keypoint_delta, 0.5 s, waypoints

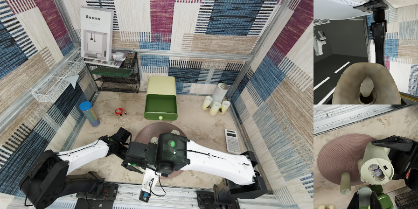R -9 548 171, -16 96 24, -93 -23 29, 16. L -51 652 194, 87 7 -49, 50 -13 86, 52. Camera 817, 1 75 66, 100 -1 0

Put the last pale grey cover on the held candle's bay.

R487498486468486531498497499 L500500500479505465520495535
